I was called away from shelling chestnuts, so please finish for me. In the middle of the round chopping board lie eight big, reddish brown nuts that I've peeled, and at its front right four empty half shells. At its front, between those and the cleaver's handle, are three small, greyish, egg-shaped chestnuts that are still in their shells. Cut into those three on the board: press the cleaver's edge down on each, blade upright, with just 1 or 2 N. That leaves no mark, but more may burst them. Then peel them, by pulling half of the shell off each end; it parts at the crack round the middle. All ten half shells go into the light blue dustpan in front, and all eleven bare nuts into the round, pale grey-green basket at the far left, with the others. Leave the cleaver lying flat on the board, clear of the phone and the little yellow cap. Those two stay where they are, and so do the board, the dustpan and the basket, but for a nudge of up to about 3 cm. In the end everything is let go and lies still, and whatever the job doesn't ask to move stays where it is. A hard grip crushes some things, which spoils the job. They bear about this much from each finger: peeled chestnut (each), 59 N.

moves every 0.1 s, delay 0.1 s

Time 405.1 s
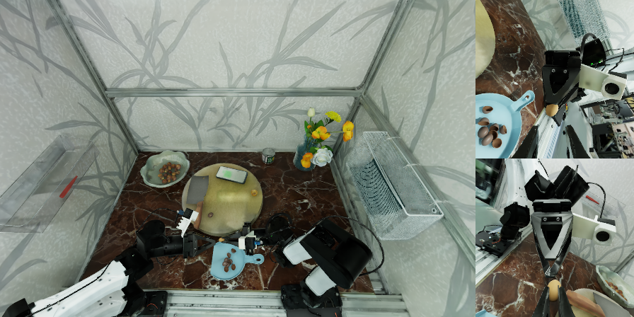C549 R486680316400496493495451587011 L478678314596522515527416453028

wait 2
L504502502
L507502503
L507502503
L508501504
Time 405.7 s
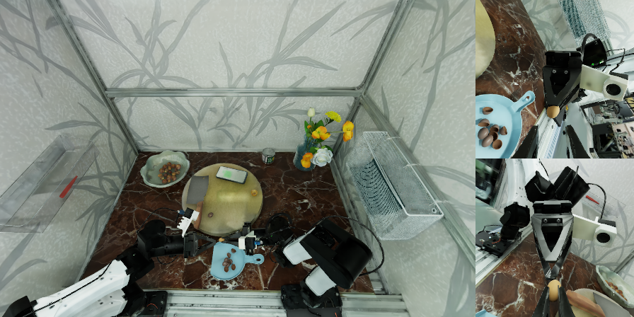C549 R486680316400496493495451587011 L478679315596522515527416453028

L509499504
L510499504
L510497505
L511495505
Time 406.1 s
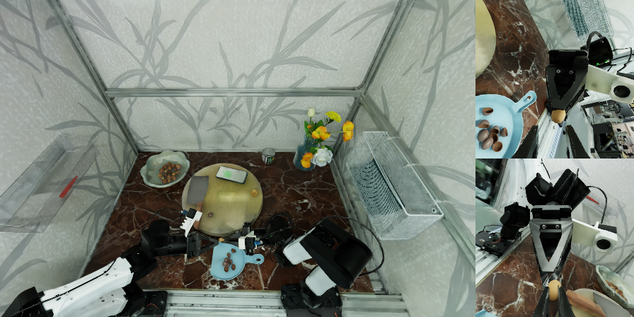C549 R486680316400496493495451587011 L480681315596523515527416454028

L511494506
L509492505
L507490505502499498500
L505488505502499498500
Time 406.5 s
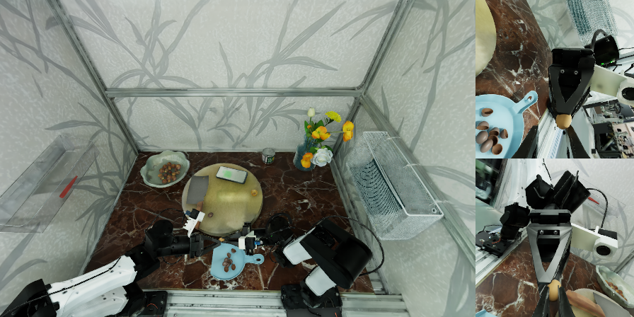C549 R486680316400496493495451587011 L482682316596524515528416454028

L505489505
L505490504501499498495
L505490504501499498495
L504491503501499498492
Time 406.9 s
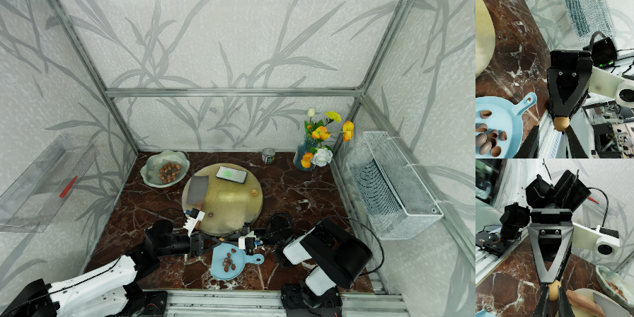C549 R486680316400496493496451587011 L483681316596523515527416454023

L502494502501500499492
L501498501501500500492
L501500500500500500492
L500501500500500501494
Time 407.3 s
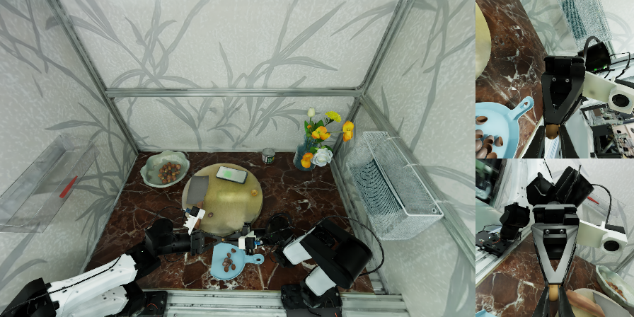C549 R486680316400496493496451587011 L483679317596521516526416453014

L500502500500500500495
L500501500500500500495
L500501500500500501495
L500501500500500501506
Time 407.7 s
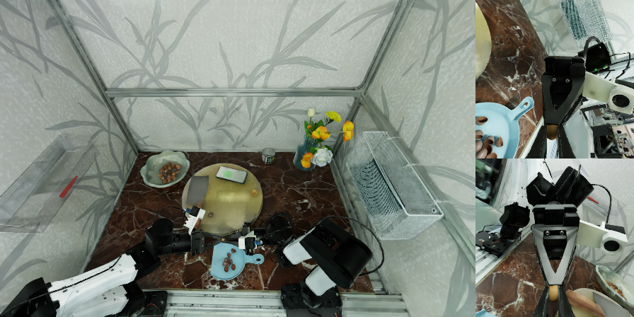C549 R486680316400496493496451587011 L483679317596521516527416453011

L500502499
L500501499
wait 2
R500500500500500500518
R500500500500500500518
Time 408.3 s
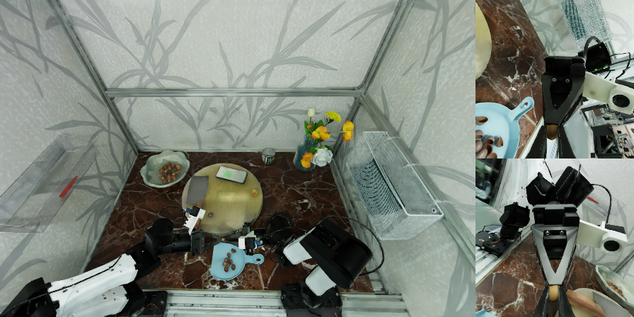C549 R486680316400496493496451587012 L483679317596522516527416453011

R500500500500500500515
hold
L499499501
L499499501
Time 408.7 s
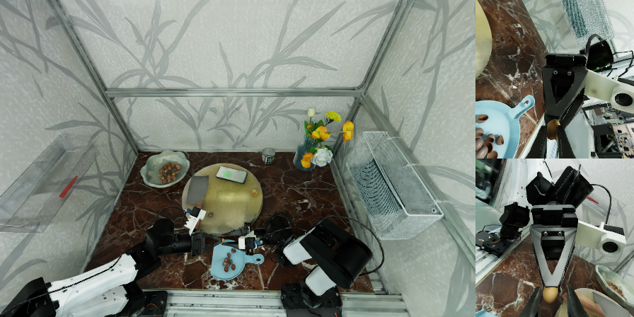C549 R486680316400496493496451587027 L484680316596523515528416454011

L499498501
L499499501
L485496499
L472494496
L467501507501499503500
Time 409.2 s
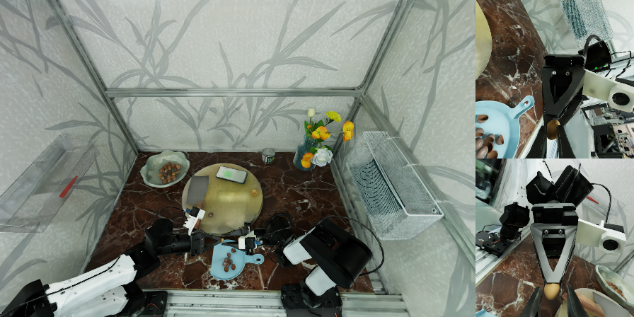C549 R486680316400496493496451587027 L482678317596521517527416452011

L471517515500500508500
L477530524497500513500
L480527527497501513500
L480516529500501511500
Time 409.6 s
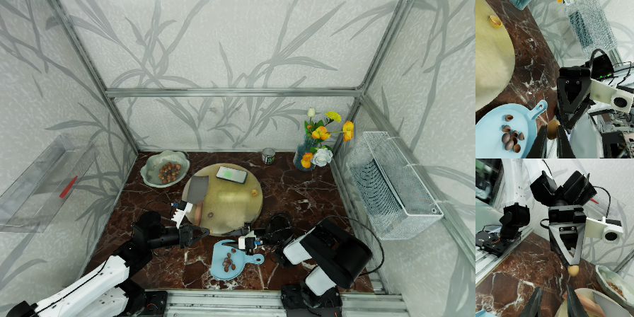C549 R486680316400496493496451587027 L471680326593528524537419454011

L480508529503501510500
R496504510497498495500 L479510529503501511500
R491507519495496491500 L479513528502501511500
R488511526492494487500 L478514529501501511500
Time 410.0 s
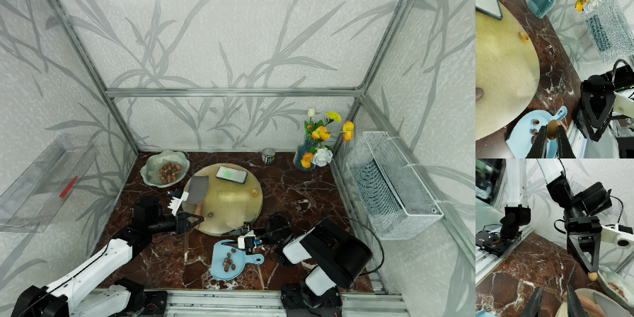C549 R484679318400498492494452587027 L464680339589536529546426451011

R489517527490494484500 L478515529501500511500
R490524524487493481500 L478514529501500511500
R490528522485492480500 L478514529501500511500
R491530522484492479500 L477514531500499511500
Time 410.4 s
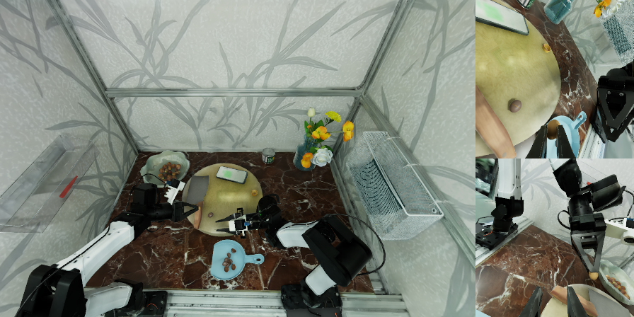C549 R479679329401508489487456589027 L458682349584543532554433450011

R492530521484492479500 L476515532500498511500
R494529519484492480500 L476516532500497511500
R495528517484492480500 L475516532500496511500
R496527515484492480500 L475516533500496512500
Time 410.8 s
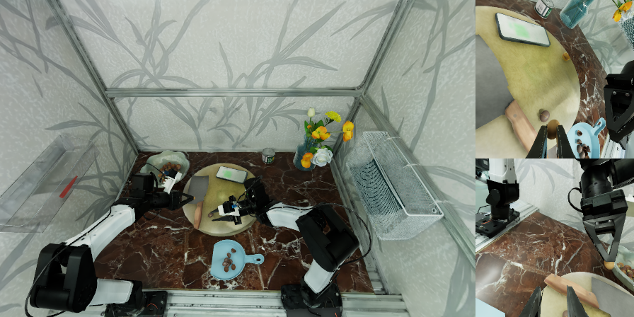C549 R474684340404524483476468591027 L451683361578550537562441449011

R497526515484491481500 L474516534500496512500
R498524514484492481500 L474516535500496512500
R499524513483492481500 L474518534500496511500
R499523511483493481500 L474518534499495511500
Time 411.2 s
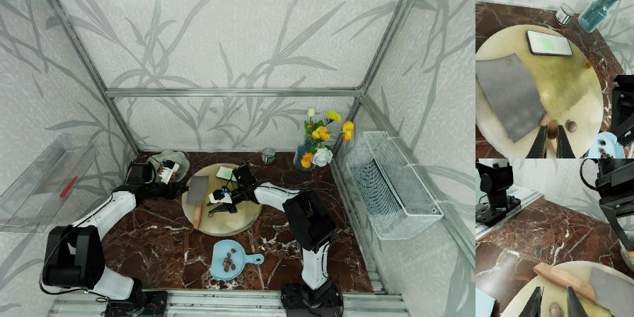C549 R469689351412538473464483592027 L443685375569557543571452449011

R500522511483493480500 L474518534499495511500
R505523502486495485500 L473517534499495511500
R510524492488496489500 L473518534499495511500
R513524485490498493500 L472519534499495511500
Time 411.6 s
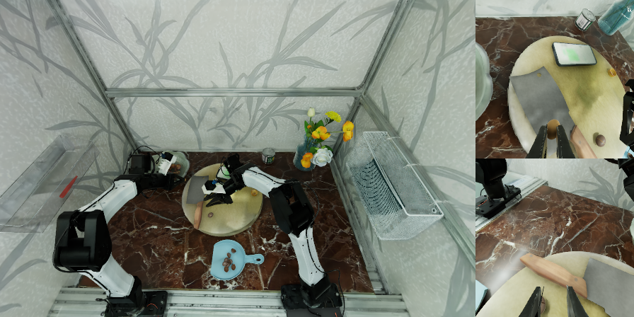C549 R466694357419547465458495591027 L436686388561563549579462451011

R509521489492499496500 L473520534499495511500
R507523491494499497500 L472520534499495511500
R506525493494500497500 L472520534499494511500
R506521494495500498500 L472520534499494511500
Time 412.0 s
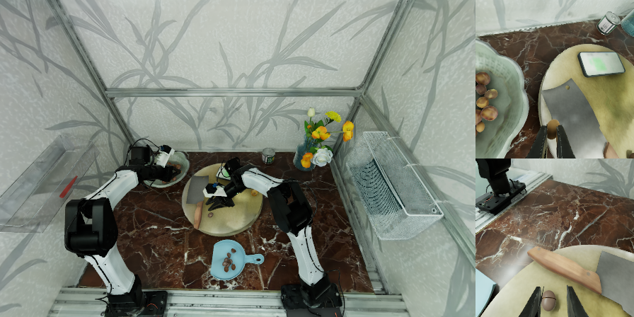C549 R467698356420548464457498590027 L430688399552566554584472453011

R505515494495500498500 L472520534498494511500
R504510495495500499500 L471521534498494511500
R504508495495500499500 L471522534498494511500
R505508495495500499500 L470524533498494510500
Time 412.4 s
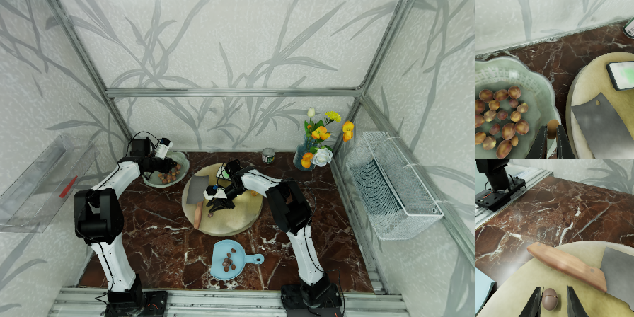C549 R467700355420548464457498590027 L423689412542569559588484456011

R505508494495500498500 L470525533498494510500
R504508494495500499500 L471530532498494510500
R503505495496500499500 L472533530498494511500
R502502496497500500500 L478543520498494511500
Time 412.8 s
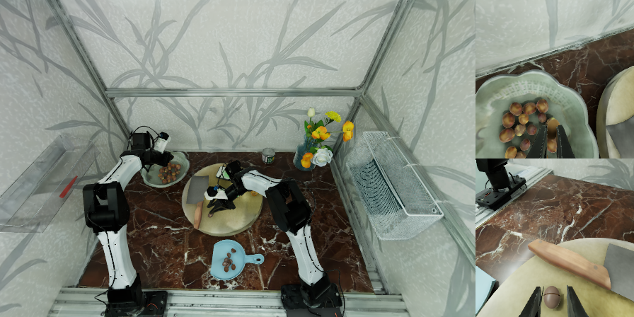C549 R468702355421549463458501591027 L414692425530570564592497460011

R501498498 L485549510497494510500
R500497498 L490544503498495507500
R500497499 L494535500498496504500
R500497499 L496527500498498502500
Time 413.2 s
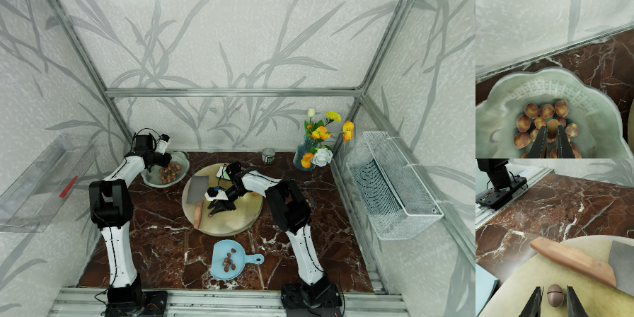C549 R469703354421548462458502591027 L410699428521572566593505465011

R500498499 L498522500497499501500
R500498500 L499522499497499500500
L500523498496499499500
R499498501 L500523498496499499500
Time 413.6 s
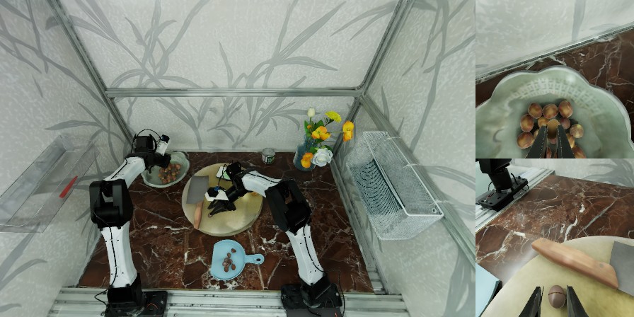C549 R469703354421548461458503590027 L409699428520572567594507465011

R499498501 L501530497492499499500
R499498501 L501532496489499499500
R499498501 L501527496488500499500
R499498501 L501513497492500500500
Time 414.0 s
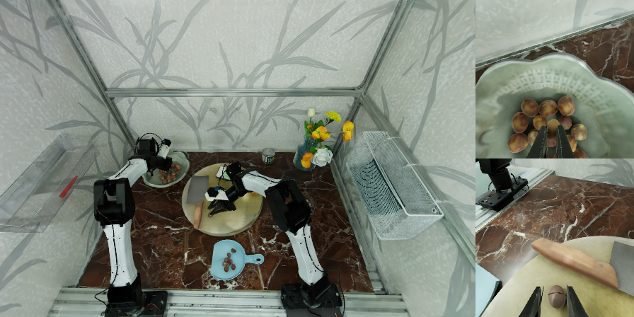C549 R469703354421548461458503590027 L409709428520576562594504465011

R499498501 L502504498494500500500
L502501498495500500500
R499498501 L502503499494500499500
R499498501 L502507497493500499500
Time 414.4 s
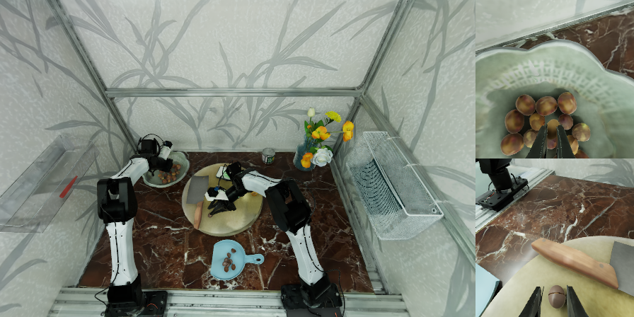C549 R469703354421548461458503590027 L409712428519580557594502466011

L503510496492500499500
L503510495492500499500
L503507496494500500500
L503503496495500500500
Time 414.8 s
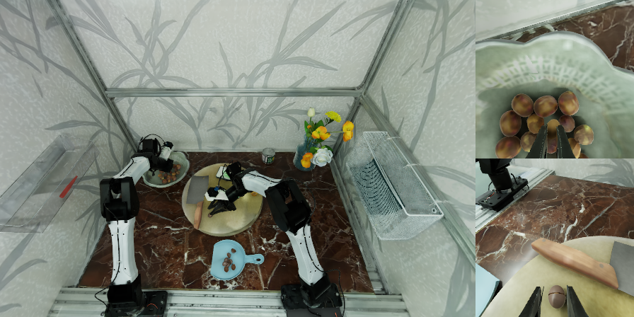C549 R469703354421548461458503590027 L409715428519583553594500466011

L503499496497500500500
L503497498498500499518
L503497498498500499518
L503497498498500499512
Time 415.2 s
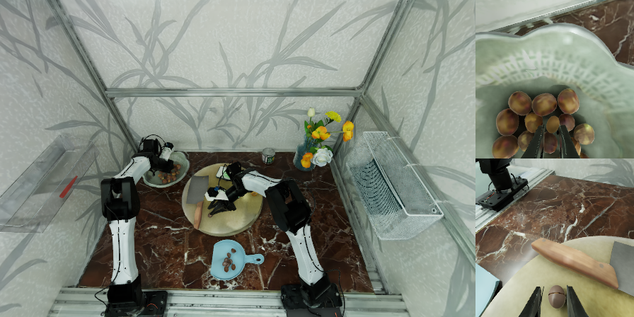C549 R469703354421548461458503590027 L409716427519583552594500466022

L503497498
L502499499
L502501498
hold
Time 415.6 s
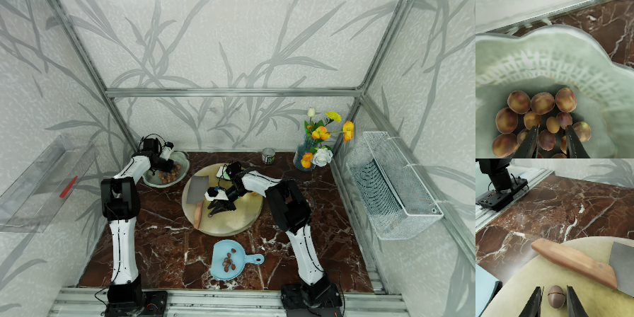C549 R469702354421548462458502591027 L409715427519584551594499465028

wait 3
R500504501
R500508501500499500500
R500512501
R500517501
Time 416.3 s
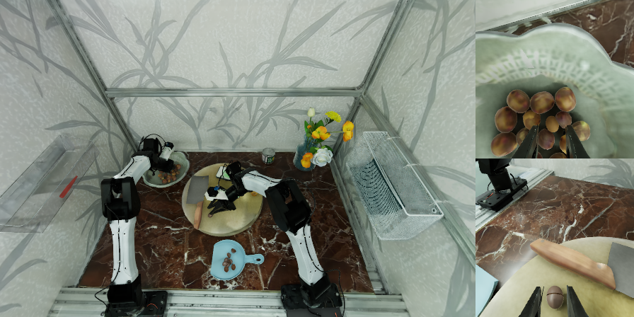C549 R468702354421548462458502591027 L409715427519584550594499466028

R501522500
R501525500
R502524499
R502522498
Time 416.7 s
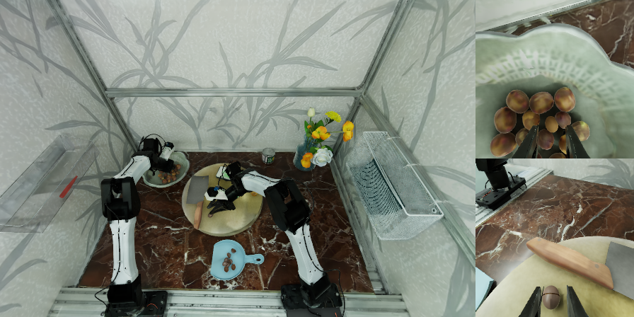C549 R468704355420547462458500591027 L409715427520584550594498466028

R503521497
R503522496498499498500
R504524495497499498500
R504526495497499498500
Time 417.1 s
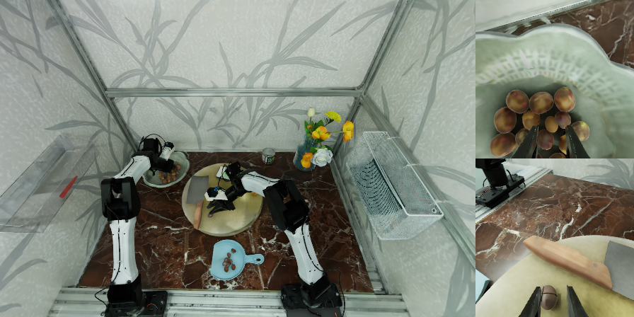C549 R467705356420547463457499590027 L409715427520584550594498466028

R504527495497499498500
R505525494497499498500
R505522494496499497500
R505520493496499497500
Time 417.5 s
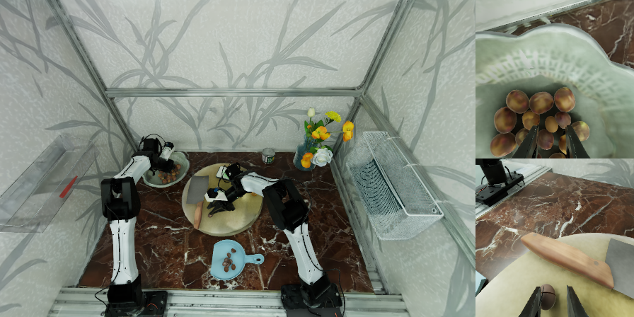C549 R467707356420547463457499590027 L409715427520584550594498466028

R505520494496499497500
R505519494496499497500
R505517494497499498500
R504511495497499498500
